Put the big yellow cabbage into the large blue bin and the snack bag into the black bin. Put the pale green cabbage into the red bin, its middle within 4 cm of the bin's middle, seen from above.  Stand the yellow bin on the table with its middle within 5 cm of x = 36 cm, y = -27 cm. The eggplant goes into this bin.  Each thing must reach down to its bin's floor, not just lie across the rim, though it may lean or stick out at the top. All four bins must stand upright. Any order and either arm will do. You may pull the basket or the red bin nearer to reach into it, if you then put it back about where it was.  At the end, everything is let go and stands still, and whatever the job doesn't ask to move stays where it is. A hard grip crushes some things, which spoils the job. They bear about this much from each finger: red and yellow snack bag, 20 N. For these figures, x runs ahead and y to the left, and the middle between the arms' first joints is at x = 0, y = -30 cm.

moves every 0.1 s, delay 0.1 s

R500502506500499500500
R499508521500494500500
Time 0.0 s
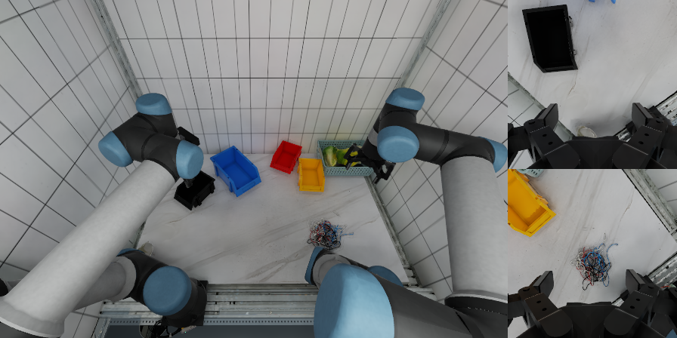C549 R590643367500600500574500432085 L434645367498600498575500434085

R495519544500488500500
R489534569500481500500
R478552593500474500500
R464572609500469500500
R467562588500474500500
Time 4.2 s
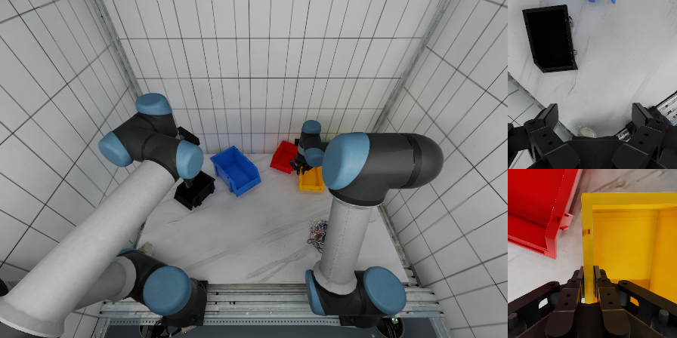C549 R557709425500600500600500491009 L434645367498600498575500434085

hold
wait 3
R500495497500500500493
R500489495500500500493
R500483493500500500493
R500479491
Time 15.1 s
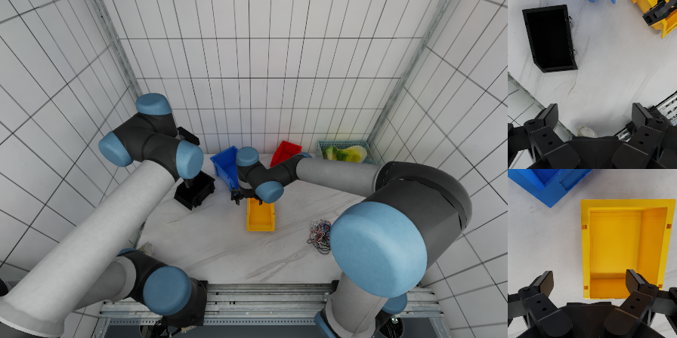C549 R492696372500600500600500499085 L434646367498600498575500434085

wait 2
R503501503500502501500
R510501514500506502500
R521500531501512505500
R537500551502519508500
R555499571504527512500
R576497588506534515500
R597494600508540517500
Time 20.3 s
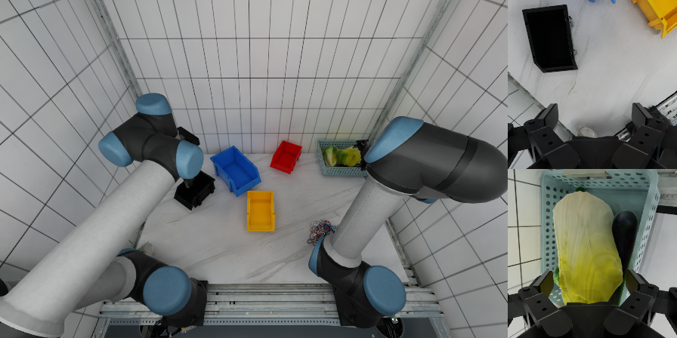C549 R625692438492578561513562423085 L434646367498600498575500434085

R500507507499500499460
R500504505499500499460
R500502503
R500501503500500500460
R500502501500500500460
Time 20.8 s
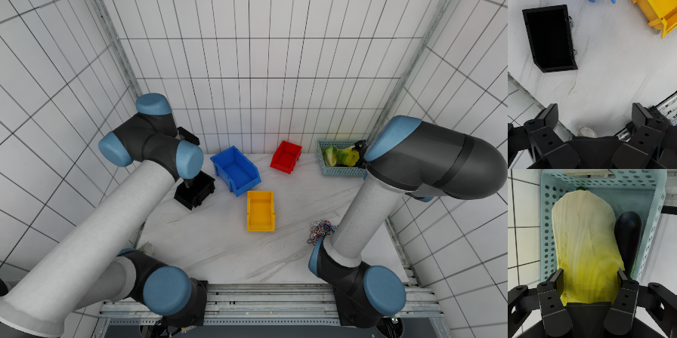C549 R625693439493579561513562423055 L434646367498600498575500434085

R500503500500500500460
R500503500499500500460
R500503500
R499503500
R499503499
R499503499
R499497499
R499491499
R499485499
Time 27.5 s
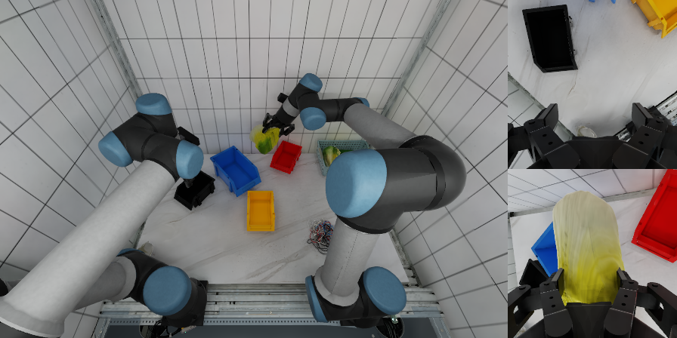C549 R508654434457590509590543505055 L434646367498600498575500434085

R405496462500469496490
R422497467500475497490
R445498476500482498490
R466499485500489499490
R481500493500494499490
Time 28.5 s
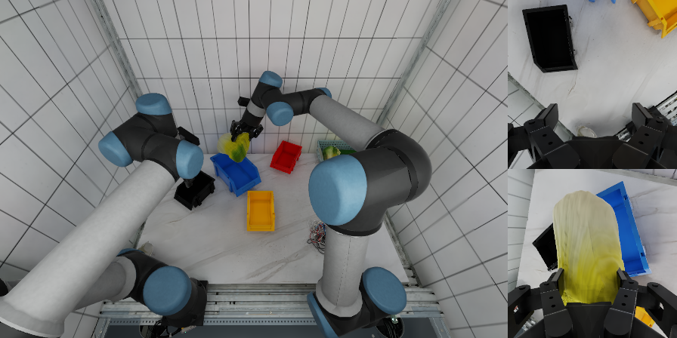C549 R482653424459591497586540531055 L434646367498600498575500434085

hold
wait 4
R500505500
R500511500
R500517500
R500522500
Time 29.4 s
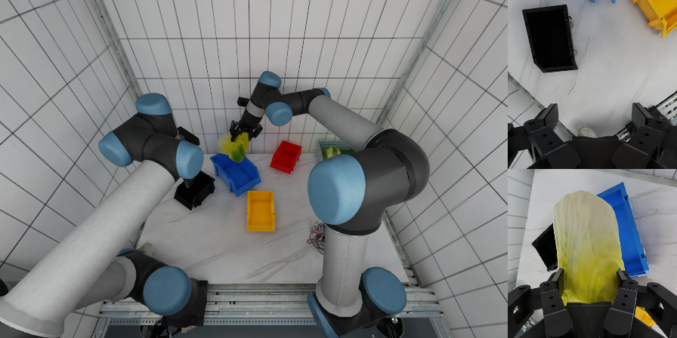C549 R482654424459591497586540531055 L434646367498600498575500434085

R500525499
R500527499
R500528499
R500527499
R500527499500499500490
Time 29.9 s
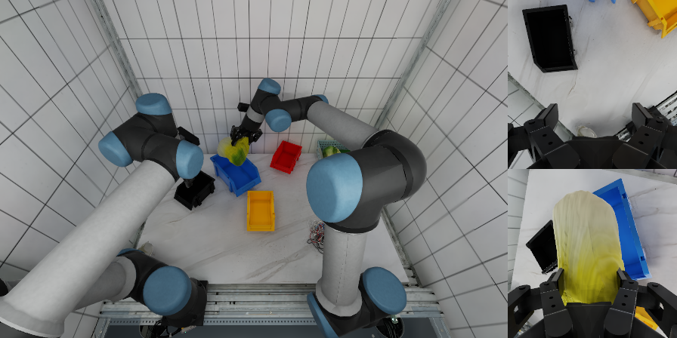C549 R482661424459591497586540531055 L434646367498600498575500434085

R500527499
R500528499
R500528499
R500528499
R500528499
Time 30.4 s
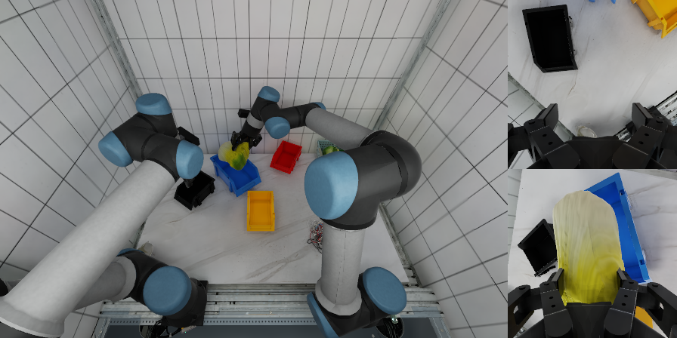C549 R482669425459591497586539532055 L434646367498600498575500434085

R500528498
R500527498
R500527498
R500527498
R500527498
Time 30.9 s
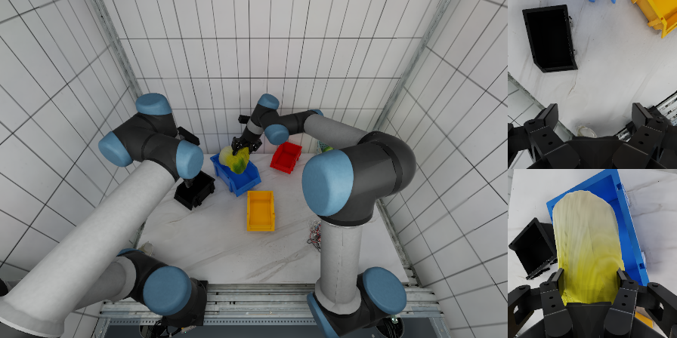C549 R482676425459591497586539532055 L434646367498600498575500434085

R500528499
R500528499
R500528499499499500490
R500528498
R500527498
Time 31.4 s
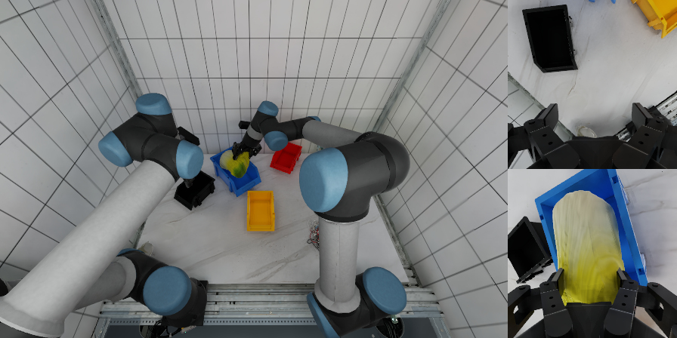C549 R482683425459591497586539532055 L434646367498600498575500434085

R500521498499499500530
R500515498500499500530
R500509498500500500530
R500506498500500500530
R500504498500500500524
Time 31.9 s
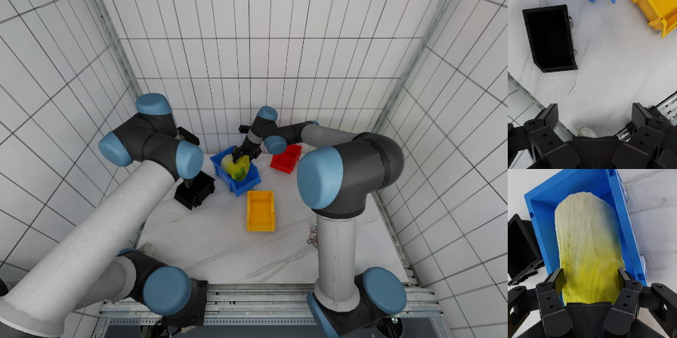C549 R482687425459591497586539533076 L434646367498600498575500434085

R500503498499500500509
R500503498
R500502498
hold
hold
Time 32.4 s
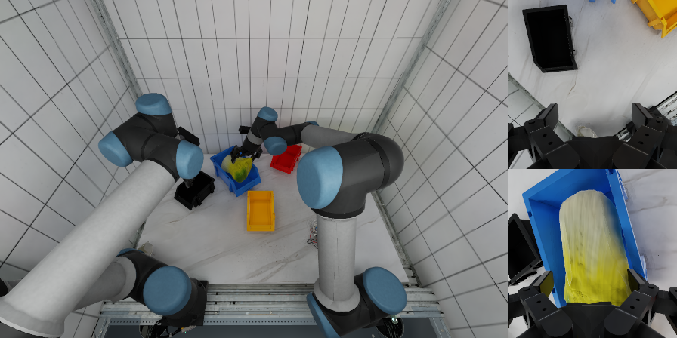C549 R482688425459591496586540533085 L434646367498600498575500434085

hold
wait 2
R503494501
R505488501
R508483502
R509478503
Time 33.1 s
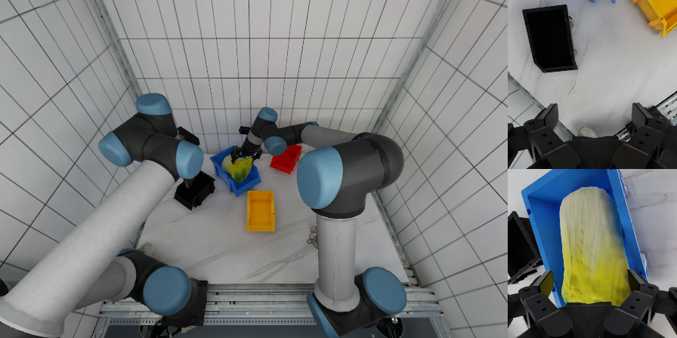C549 R482688424459591495586540532085 L434646367498600498575500434085

R510474504
R511473505
R509477505
R509476505
R509476505
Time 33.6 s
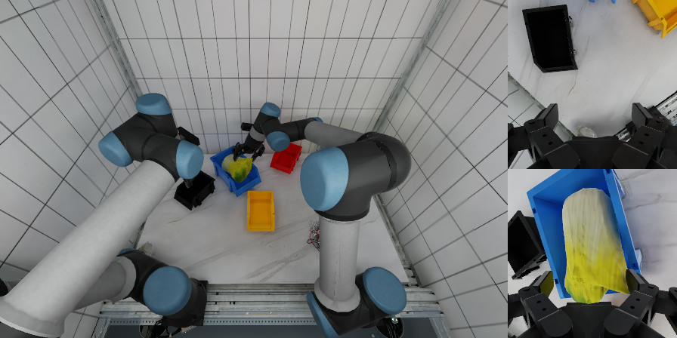C549 R485683424460591495586540532085 L434646367498600498575500434085

R510474505
R511472505
R511471505
R511471505
R509476504
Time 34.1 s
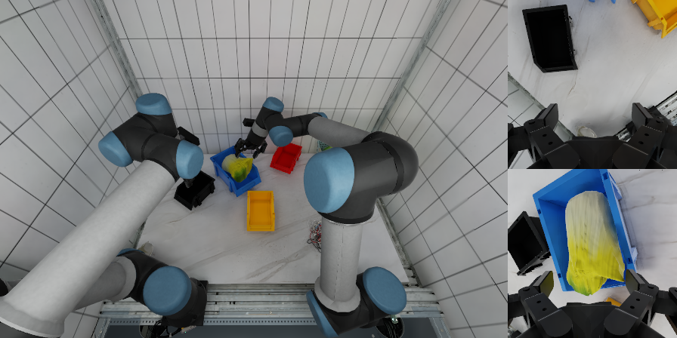C549 R487677424460591495586540532085 L434646367498600498575500434085

R507481504
R505486504
R503490504
R502492504
R501493503
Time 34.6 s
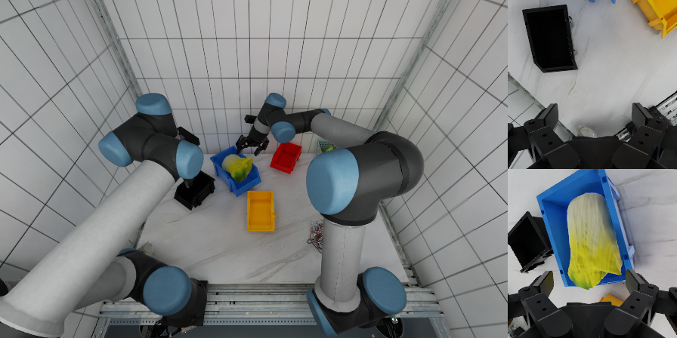C549 R489674424460591495586540532085 L434646367498600498575500434085

R501493503
R501495502
R501497502
hold
hold
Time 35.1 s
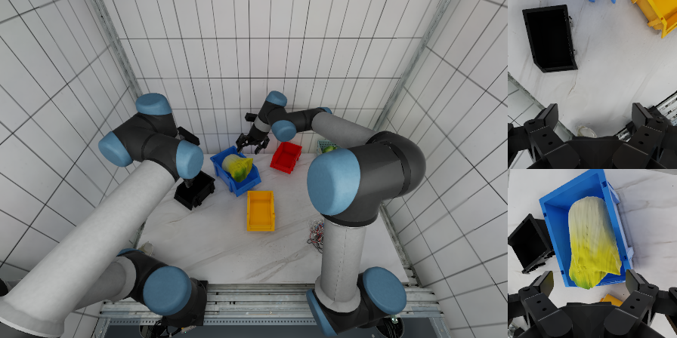C549 R489672425459591496586540533085 L434646367498600498575500434085

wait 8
R503503501500501500500
R514506507498506498500
R530511515496513494500
R551516524493522491500
R573522532491532487500
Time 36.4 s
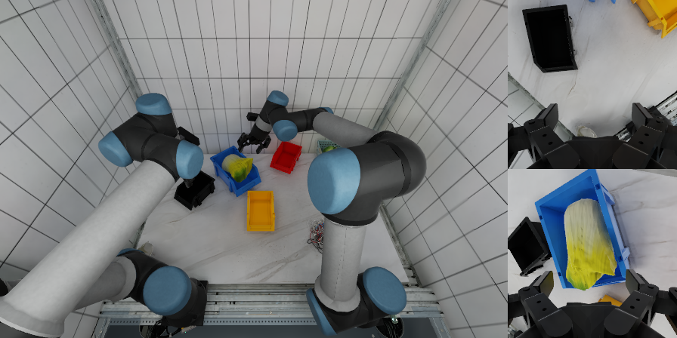C549 R493673427461592497589538527085 L434646367498600498575500434085

R595526538489541483500
R614529541488549480500
R594523532490540484500
R606524531490544483500
R617524528490548481500
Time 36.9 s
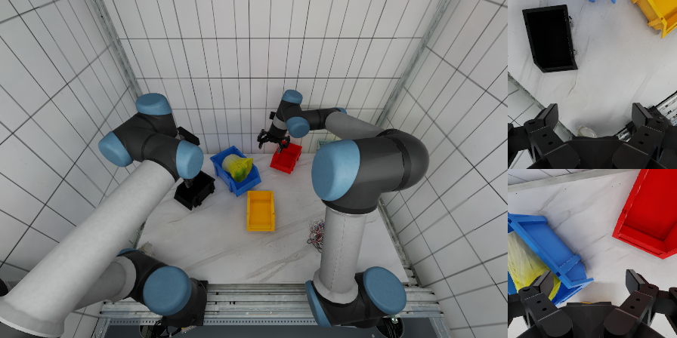C549 R524681439479598500596521479085 L434646367498600498575500434085

R636525526490555479500
R611520519492545483500
R620519515492548481500
R625518509493551480500
R636517504493555478500
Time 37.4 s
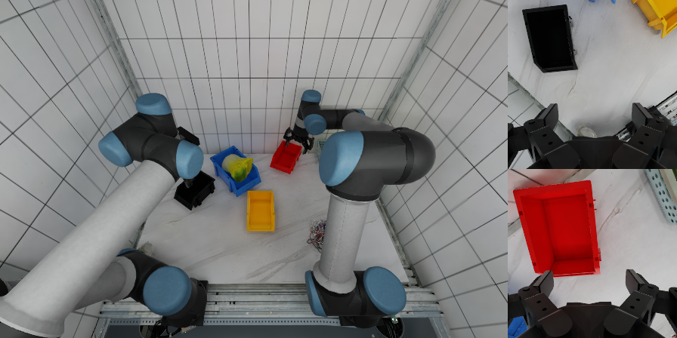C549 R561688444498600497575500433085 L434646367498600498575500434085

R608513501495544482500
R609511496496544482500
R605509492497542482500
R605508489497542482500
R599507486498539483500
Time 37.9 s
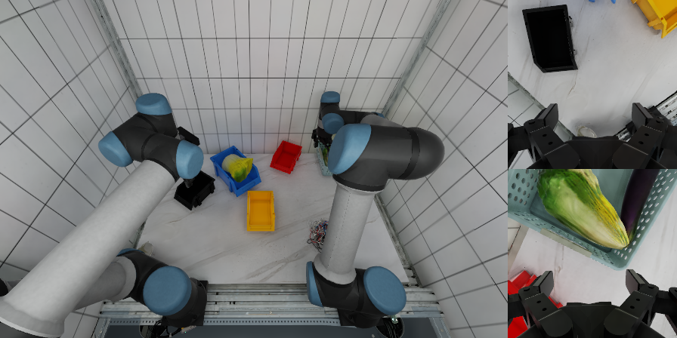C549 R594691443514598490535485407085 L434646367498600498575500434085

R585505486498533485500
R564504488499525488500
R541503492499516492500
R524502495499510495500
R512501497499505498500
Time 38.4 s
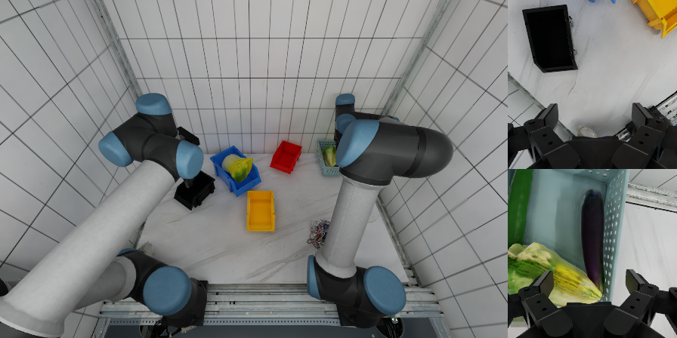C549 R612692440522596484510482402085 L434646367498600498575500434085

R506501498
R503500499
R502500500
hold
hold
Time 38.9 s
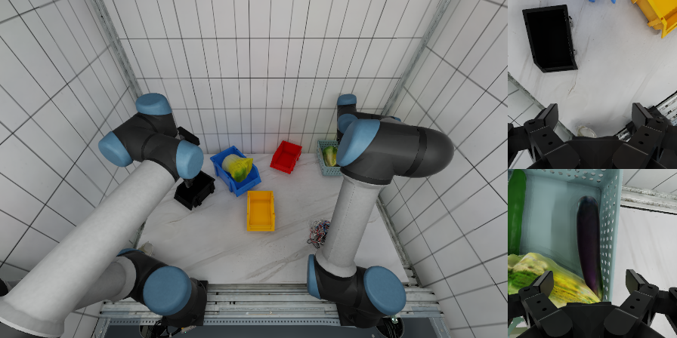C549 R613692440522596483508481402085 L434646367498600498575500434085

hold
hold
hold
R505503499500501500460
R510505498500503500460
R516508498500504500460
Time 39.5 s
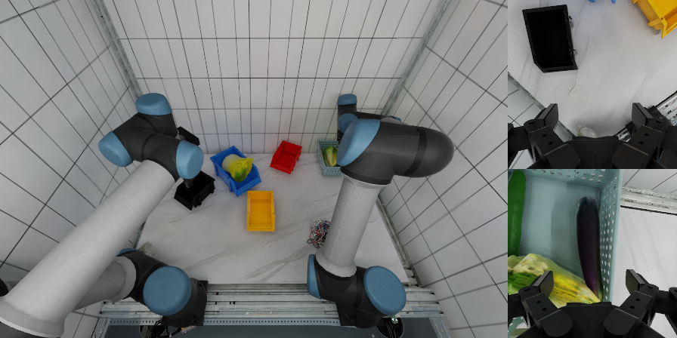C549 R614692440522596483507481402084 L434646367498600498575500434085

R516508498500504500490
R518510497500504500468
R518510497500504500483
R519511497500505500493
R515510497500504500493
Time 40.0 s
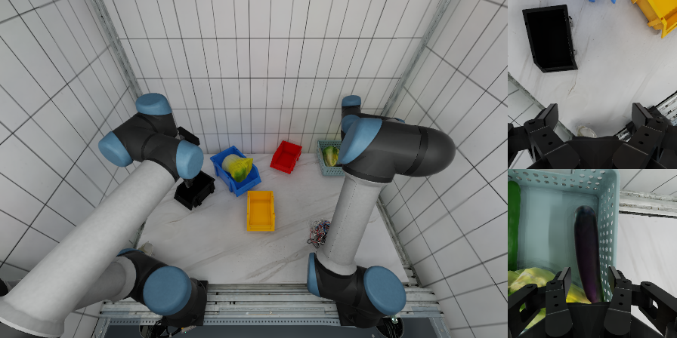C549 R619694439522596482503481402038 L434646367498600498575500434085

R515512496500504500500
R514514496500503500500
R510513496
R508513496
R506513496
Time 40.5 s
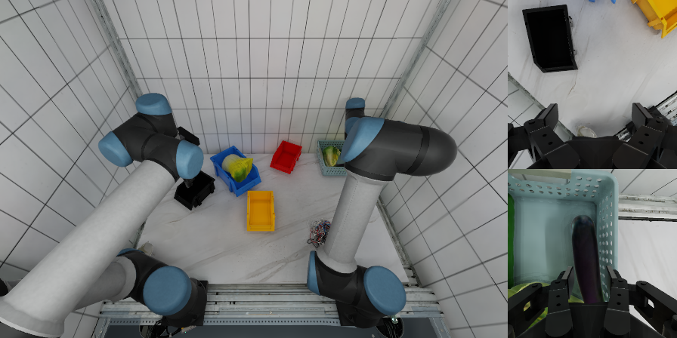C549 R624698438521596481499481402038 L434646367498600498575500434085

R504515497
R503516497
R502517498
R502517498
R501516498
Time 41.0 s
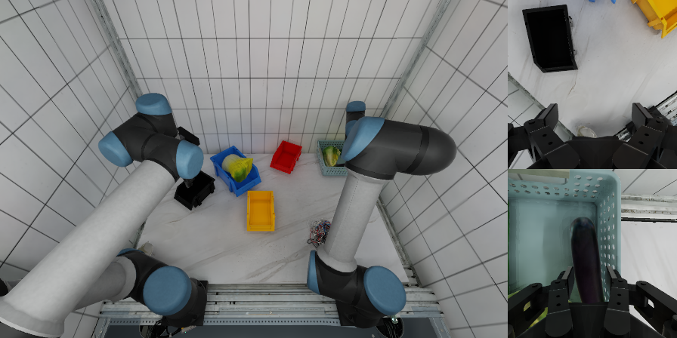C549 R625701438521596481499481402038 L434646367498600498575500434085

R501515498
R501513498
R501512498
R501511498
R500511498
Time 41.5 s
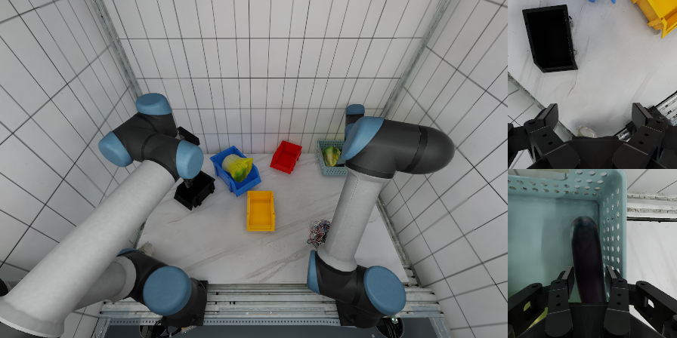C549 R625705438521596481499481402038 L434646367498600498575500434085

R500510498
R500510498
R500509498
R500508498
R500508498
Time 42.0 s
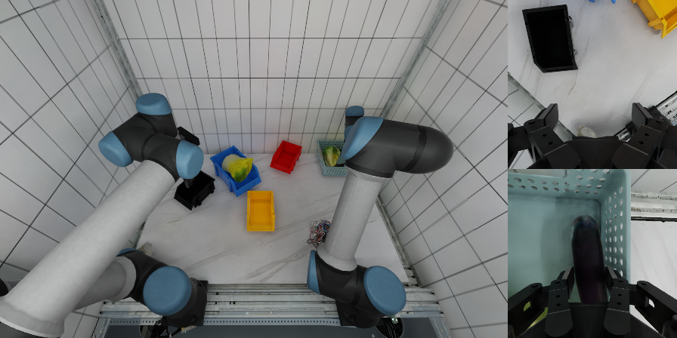C549 R626707438521596482499481402038 L434646367498600498575500434085

R500508498
R500508498
R500508498
R499508497
R499508497
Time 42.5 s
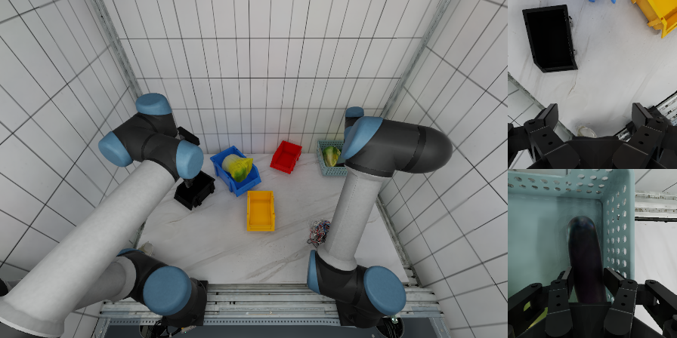C549 R626708439521596482499482402038 L434646367498600498575500434085

R499508497
R499508497
R499509497
R499509496
R499508496
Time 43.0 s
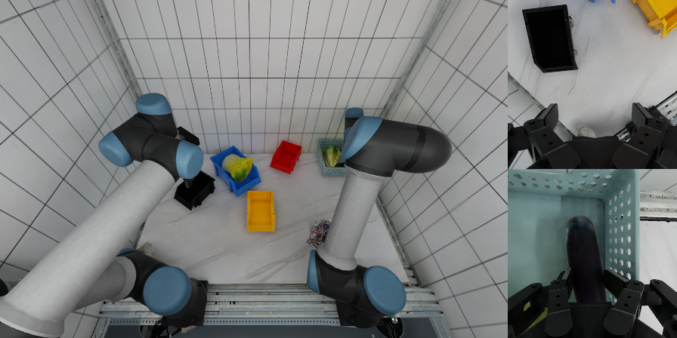C549 R626709439521596482499482402038 L434646367498600498575500434085

R499507496
R499506497
R499505497
R499504497
R499504497
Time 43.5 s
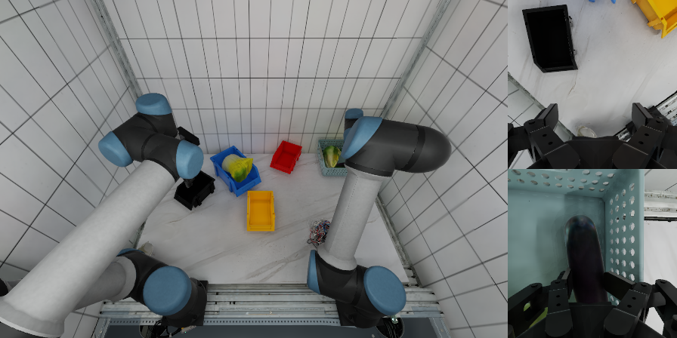C549 R626710438521596482499481402038 L434646367498600498575500434085

R499503498
R499502498
hold
hold
hold
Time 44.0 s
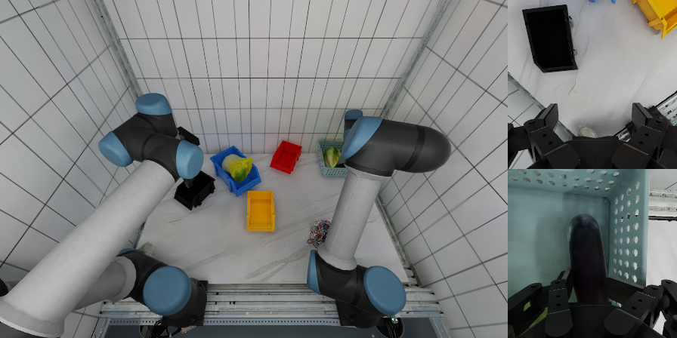C549 R626711438521596481499481402038 L434646367498600498575500434085

hold
R500494500
R501488500
R502482500
R503476501
R503476502
R502480503
R502484503
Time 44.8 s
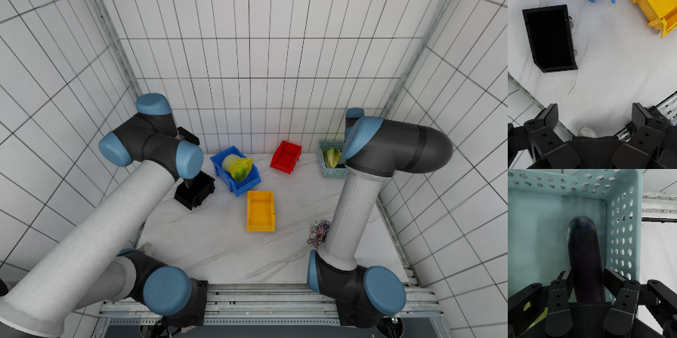C549 R626707437521596480499480402038 L434646367498600498575500434085

R501488503
R501490504
R501491504
R501491504
R501492504
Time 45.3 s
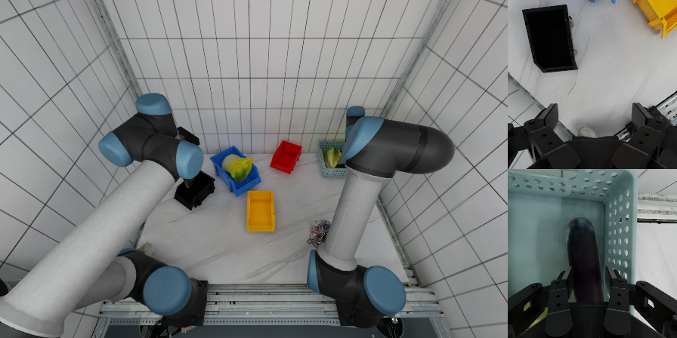C549 R626706437521596480499480402038 L434646367498600498575500434085

R501494503
R501496502
hold
hold
hold
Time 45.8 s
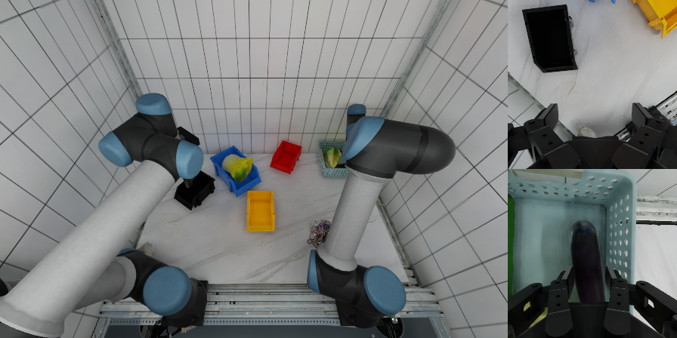C549 R627704438521596481499481402038 L434646367498600498575500434085

R500502499
R500502499
R500502499
R500502499
R499502499
R499502499
R499502499
R499502498500493500514
R498502497500486500514
R498503498500486500514
R498503498500489500514
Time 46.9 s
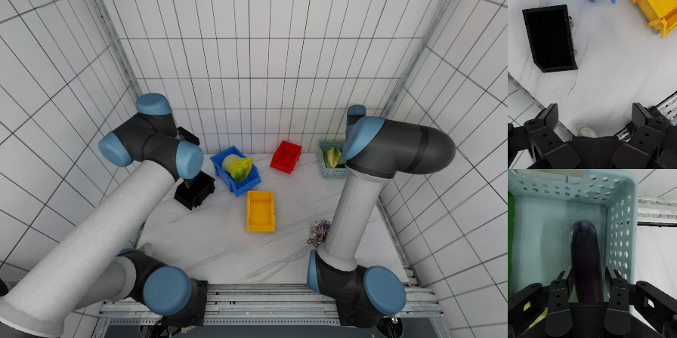C549 R627705438522596483505481402050 L434646367498600498575500434085

R498504499500493500500
R498505500500496500500
R499505500
R499506500
R498507500
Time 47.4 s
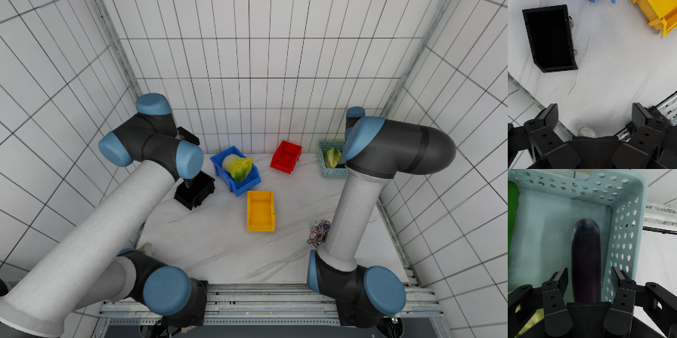C549 R627706437523596484511481402052 L434646367498600498575500434085

R498507500
R498507500
R498507500
R498506500
R498506500
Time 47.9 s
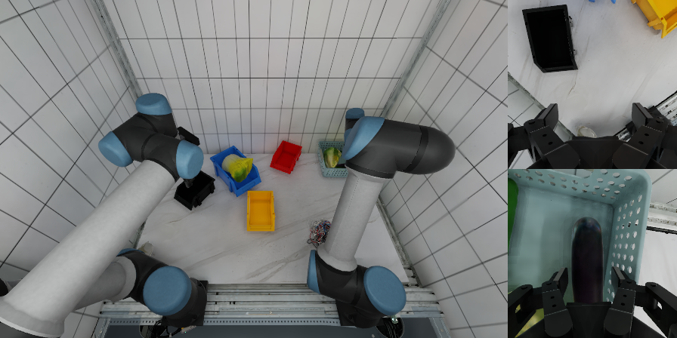C549 R626708437523596484511481402052 L434646367498600498575500434085

R498506499
R498506499
R498506499
R498505500
R498505500
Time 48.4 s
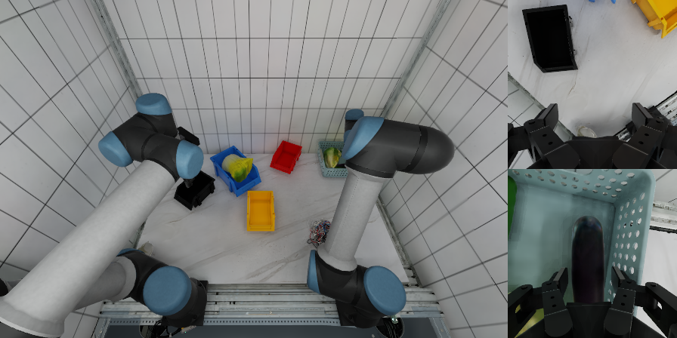C549 R626709437523596484511481402052 L434646367498600498575500434085

R498506500
R498506500
R498505500
R498504500
R499503499
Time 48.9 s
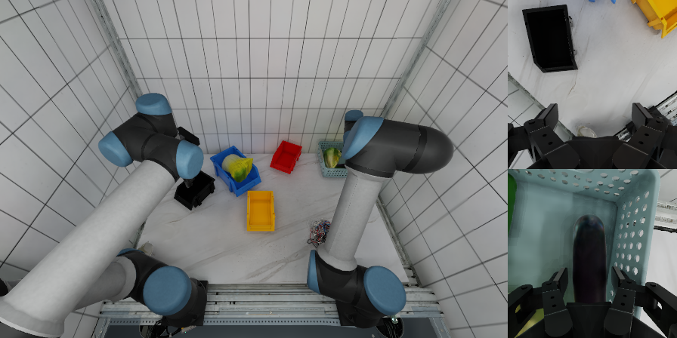C549 R626710437523596484511481402052 L434646367498600498575500434085

R499503499
R499502499
hold
hold
hold
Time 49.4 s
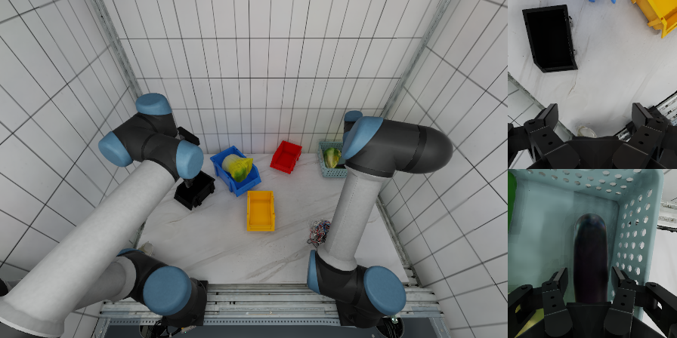C549 R626711437523596484512481403052 L434646367498600498575500434085

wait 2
R500500501500501500460
R500500501500501500460
R500500500500500500460
hold
R500499501500500500463
